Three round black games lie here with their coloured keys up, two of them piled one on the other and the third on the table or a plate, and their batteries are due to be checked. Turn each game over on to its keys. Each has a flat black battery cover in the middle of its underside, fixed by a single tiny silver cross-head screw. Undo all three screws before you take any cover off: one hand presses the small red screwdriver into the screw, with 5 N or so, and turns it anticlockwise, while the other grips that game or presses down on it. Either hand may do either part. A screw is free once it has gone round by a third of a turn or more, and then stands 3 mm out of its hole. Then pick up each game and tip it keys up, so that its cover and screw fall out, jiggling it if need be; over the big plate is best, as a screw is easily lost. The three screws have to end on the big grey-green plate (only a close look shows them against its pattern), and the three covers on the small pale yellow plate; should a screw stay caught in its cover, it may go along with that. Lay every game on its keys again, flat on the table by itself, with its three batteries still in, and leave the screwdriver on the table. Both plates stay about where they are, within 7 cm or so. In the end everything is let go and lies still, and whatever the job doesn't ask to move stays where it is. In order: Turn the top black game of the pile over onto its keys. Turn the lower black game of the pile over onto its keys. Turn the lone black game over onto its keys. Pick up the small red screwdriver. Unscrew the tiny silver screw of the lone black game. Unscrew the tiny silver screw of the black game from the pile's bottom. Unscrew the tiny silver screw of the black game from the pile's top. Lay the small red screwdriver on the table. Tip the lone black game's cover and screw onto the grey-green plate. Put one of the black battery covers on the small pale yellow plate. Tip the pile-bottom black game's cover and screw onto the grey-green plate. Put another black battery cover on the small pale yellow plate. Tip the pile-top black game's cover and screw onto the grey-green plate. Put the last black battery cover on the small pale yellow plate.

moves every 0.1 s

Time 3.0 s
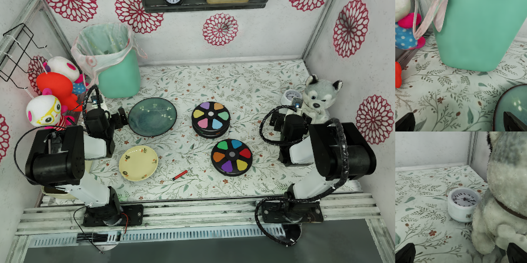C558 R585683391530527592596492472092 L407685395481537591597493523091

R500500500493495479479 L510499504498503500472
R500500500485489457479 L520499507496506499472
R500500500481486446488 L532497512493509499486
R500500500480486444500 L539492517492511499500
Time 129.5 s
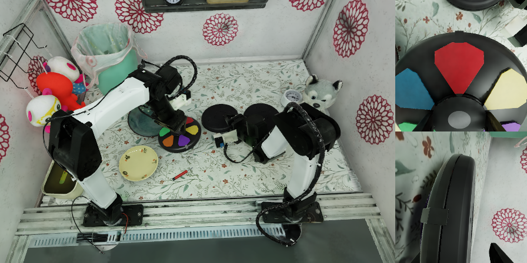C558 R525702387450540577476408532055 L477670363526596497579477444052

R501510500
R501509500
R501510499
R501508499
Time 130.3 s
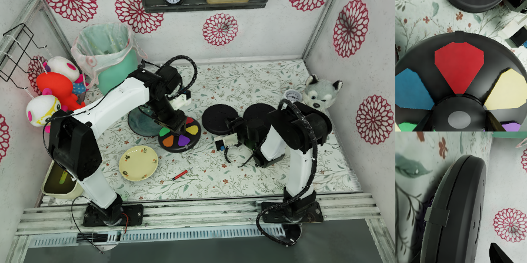C558 R526704385449538577477408531055 L477670363526596497579477444052

R517501477
R516495477497500498500
R514488481497500498500
R512482488497500497500
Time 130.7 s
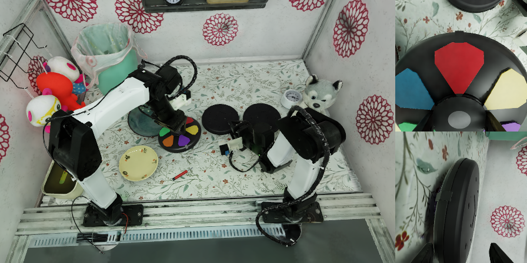C558 R529699379449537578478407529055 L477670363526596497579477444052

R511486488495500496500
R507492484493500495500
R504496480491499493500
R494502473491497493500
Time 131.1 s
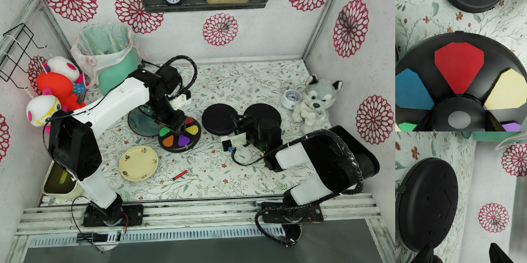C558 R530687376447533578479406526055 L477670363526596497579477444052

R485505468492495493500
R478508465493494494500
R489514475493498494500
R491512477494499495500
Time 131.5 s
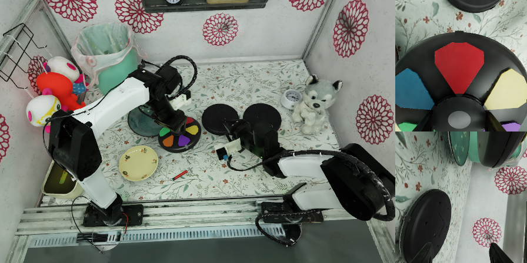C558 R521683367440534573475406523055 L477670363526596497579477444052

R489508477495499495500
R481502471497496496500
R489503480497498497500
R490503482497499497500
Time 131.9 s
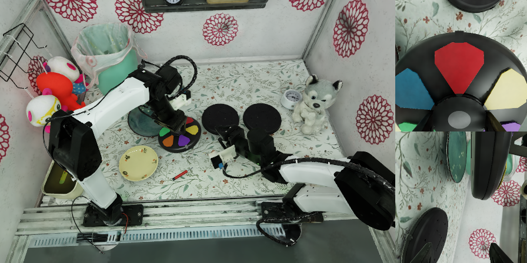C558 R514681359434533568474406521055 L477670363526596497579477444052

R486501481497499497500
R479495474499496498500
R485495483
R489493489500501499500
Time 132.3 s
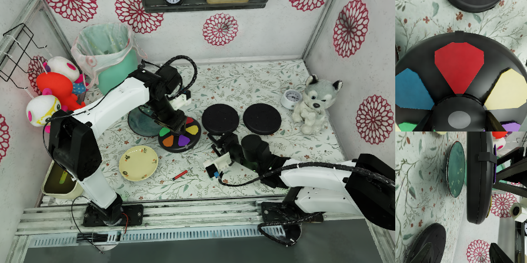C558 R508679350429532563473405518055 L477670363526596497579477444052

R489494491499501499500
R487493489500500499500
R489493491500500499500
R493494494500501499500
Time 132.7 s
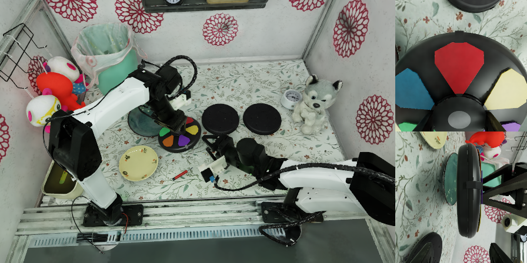C558 R503676346426531560474405517055 L477670363526596497579477444052

R497497497
R498498498
R497498498500502499500
R496497498
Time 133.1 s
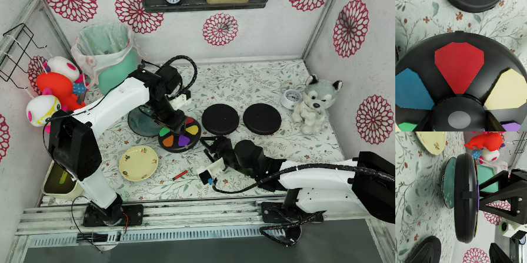C558 R501675344426531560474405517055 L477670363526596497579477444052

R496496498
R495495498500501499500
R496497499
hold
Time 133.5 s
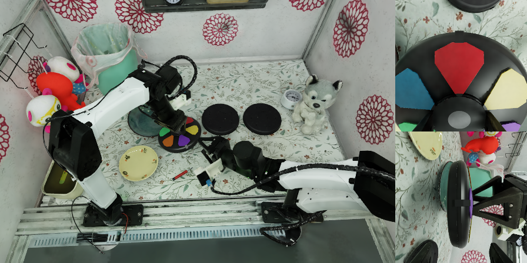C558 R499673342424529559475404516055 L477670363526596497579477444052

R500502501500502498500
R501502502500503498500
R501503503499503497500
R501502503499502498500
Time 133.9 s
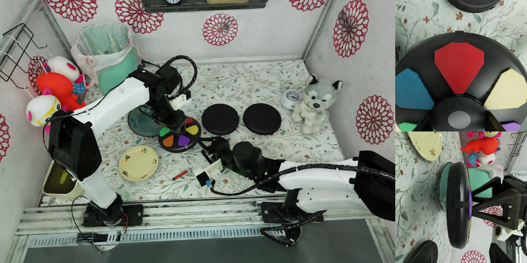C558 R499673342425529559475404516055 L477670363526596497579477444052

R501503503499502497500
R501503502500502498500
R502503502
R501502501
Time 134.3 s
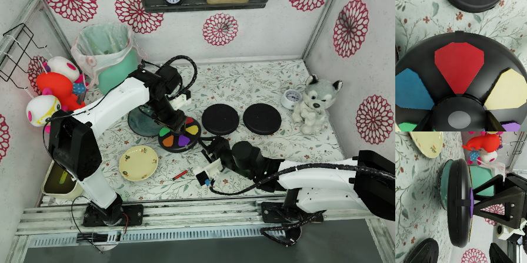C558 R499674343426530560474405516055 L477670363526596497579477444052

hold
hold
hold
hold
hold
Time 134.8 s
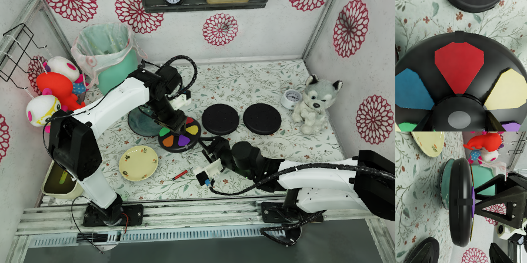C558 R499674343426531560474405516055 L477670363526596497579477444052

R493500504501500501515
R487501509501500501515
R482501513502500502508
R482496514503500504500
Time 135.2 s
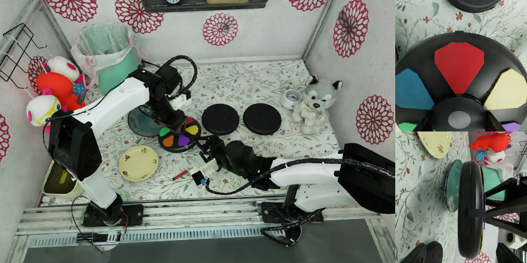C558 R496678345428534560471406518070 L477670363526596497579477444052

R483491513503499505500
R486489512503499506500
R489489511503499505500
R491492510503499504500
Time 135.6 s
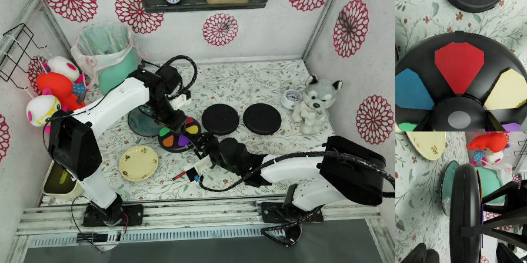C558 R491678348427532560473405518070 L477670363526596497579477444052

R492494508503499503500
R492494508503499503500
R493495508503499503500
R494494508502499503500
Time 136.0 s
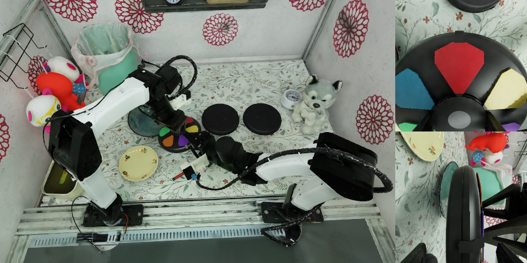C558 R489678349427532560473405517070 L477670363526596497579477444052

R497494506502499503500
R498493504502499502500
R499494503502499502500
R500495503
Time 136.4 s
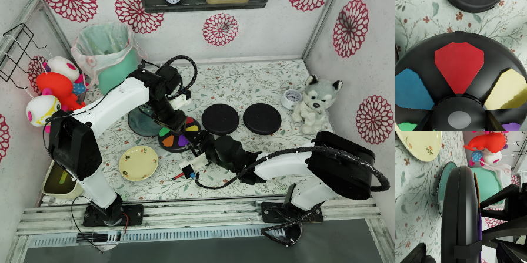C558 R488678350426531560474405517070 L477670363526596497579477444052

R500496503
R500496502
R500498501
hold
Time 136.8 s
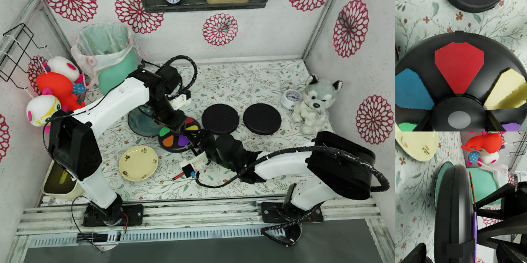C558 R488677351425529560475404515070 L477670363526596497579477444052

hold
hold
hold
R501502500
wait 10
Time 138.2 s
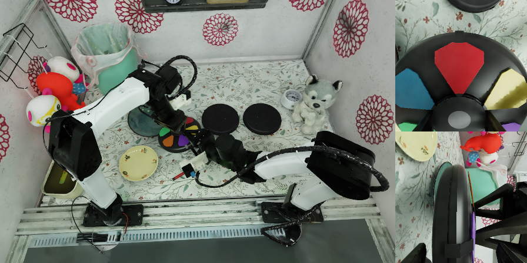C558 R488676351425529560475404515070 L477670363526596497579477444052

R501501500500501500460
R501501500500500500460
R501501500500500500460
R499498500500500501468
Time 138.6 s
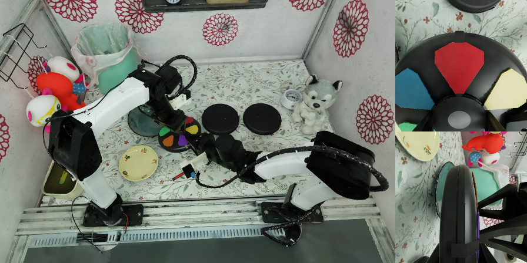C558 R488677351426530560474405515032 L477670363526596497579477444052

R500498500500500501469
R500498500500500501469
hold
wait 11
L500500499500501500514
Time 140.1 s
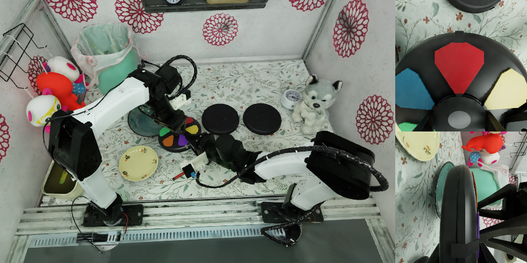C558 R488677351425529560475405515032 L477670363527596497579477444052

L500500499500501500513
L500500499500501500510
R498495501
R497492501502500502490
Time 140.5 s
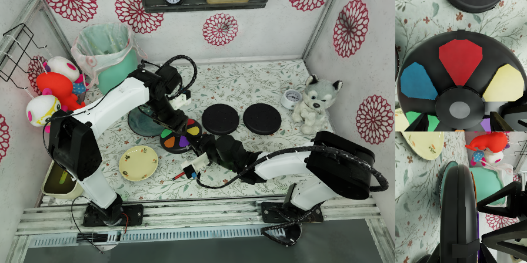C558 R489679350426532560473405517032 L477670363527596497579477444063

R496492501502500502490
R497492501502500502490 L498492500
R496492500 L495483501
R496492500 L492472500
R496492500 L487467499
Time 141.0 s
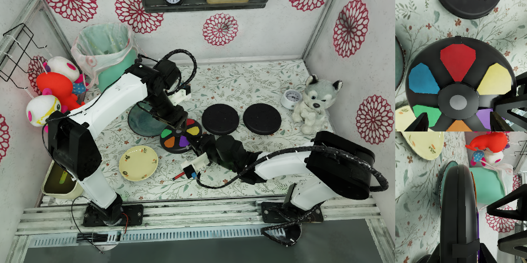C558 R489679350426532560473405517032 L477664364528596500578477442063

R500494505501503501490 L478472486501498499500
R503496510501506500490 L472479473502498498500
R503498510500506500490 L476488472
R507503514499509498490 L477489471503499498500
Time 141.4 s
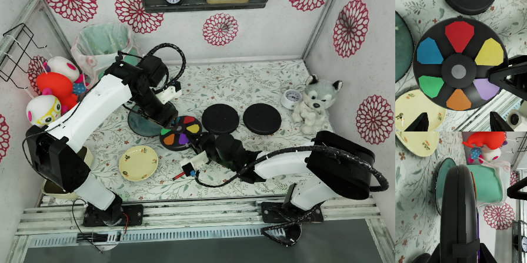C558 R489677352428530562475405516032 L470656359530595505579478442063

R511508519497513497490 L478494473503498497500
R513511520496514496490 L478499474502498497500
R514514520496514495490 L482496480504498497500
R512513514481516511490 L491497489502499498500
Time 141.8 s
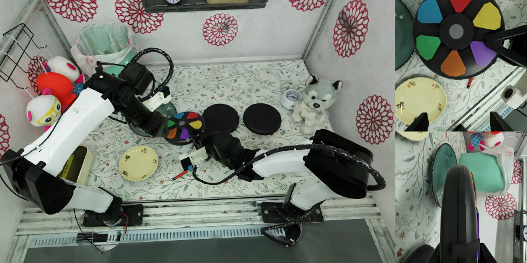C558 R490677357434531569478405521032 L464653351533594510579479443063

R509512509467519528490 L497502495
R506510505456521541490 L499505499
R505509504451523549490 L499506499
R504508503448524552490 L499506499
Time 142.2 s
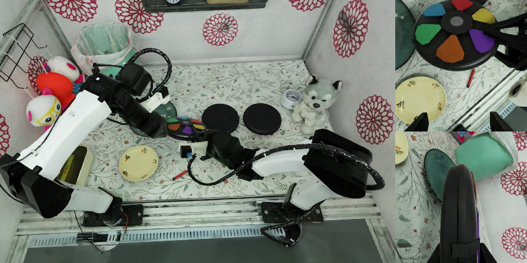C558 R490676357435532569519419555032 L463653350533594511579479442063

R504508504446525554490 L499506499
R504508504446525555490 L499505500
R504508503445525555490 L500503500
R504508503445525555490
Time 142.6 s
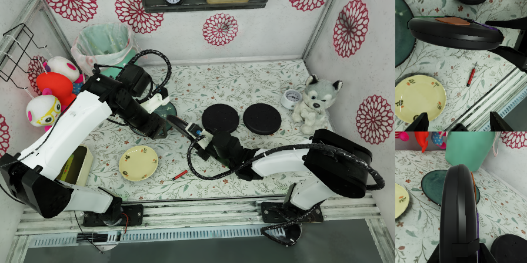C558 R489673358434531568564477573032 L463654350533594510579478443063

R504508503445525556490
R504507503445525556490
R504507503446525556490
R504507503446525556490
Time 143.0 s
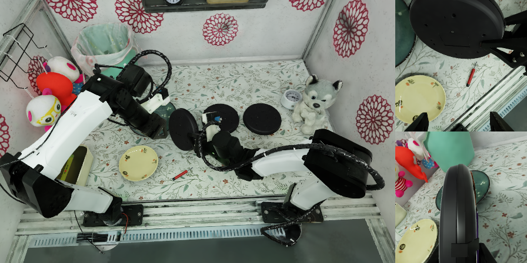C558 R491671360433529568572549550032 L463654350533594509579478443063

R504507503446525556490
R504507503446525556490
R504507503446525556490
R504518504459519538490
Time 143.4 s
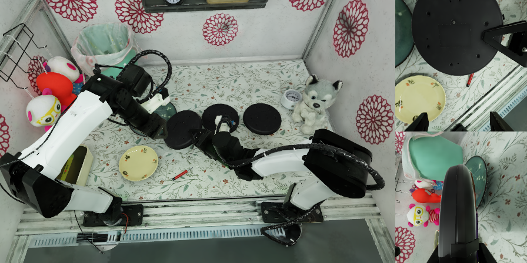C558 R493671362433528569537593499032 L463654350533594510579478443063

R504530504473513521490
R503539504484508508490
R504539502490505502490
R506533501494503500490
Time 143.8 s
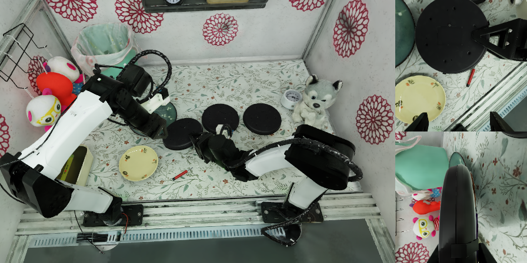C558 R493682363436533569526594479032 L463654350533594510579478443063

R507523500497502500490
R506519501
R506518500
R506519500
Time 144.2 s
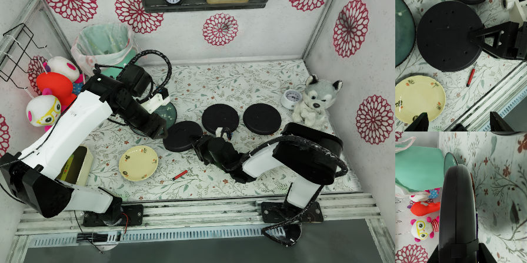C558 R493686364435533569524594477032 L463654350533594510579478443063

R507519499
R507516499
R508516499
R508517499
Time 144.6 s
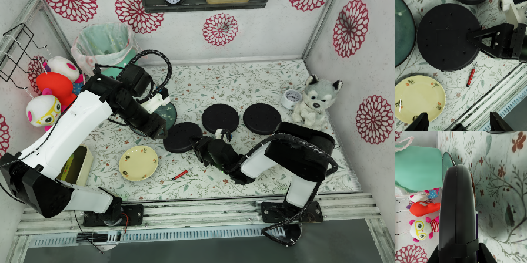C558 R492688364435532569523595478032 L463654350533594510579478443063

R508519499499501497490
R509517498499501497490
R509513498499501497490
R509511498499501497490
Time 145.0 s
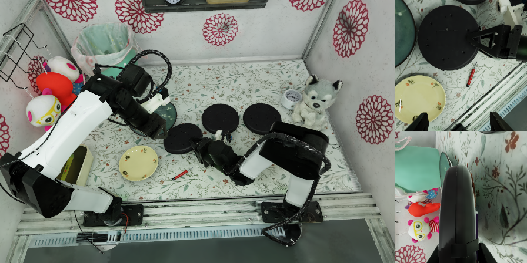C558 R493690364435532569523595478032 L463654350533594510579478443063

R508510499499501497490
R508511499499501497490
R509511498499501497490
R508511499499501497490
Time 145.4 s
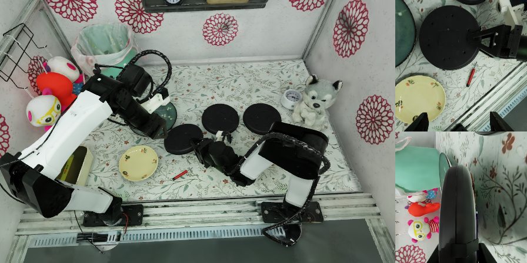C558 R494691363435533569524594477032 L463654350533594510579478443063

R506508500499501497490
R503503501
R502502501
R501502500
R501502500
R501502500
R501502500
hold
R501502500
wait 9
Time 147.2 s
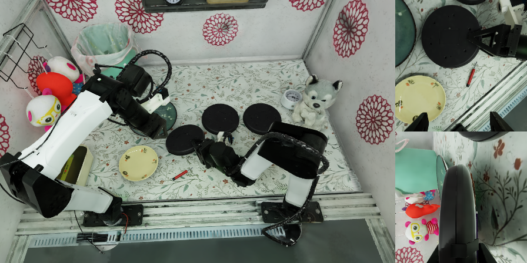C558 R495692364436534569525594477032 L463654350533594510579478443063

R500504499500500499525 L500500500500500500476
R500507499500500499525 L500500500500500500476
R500510500500500499522 L500500500500500500488
R499512499
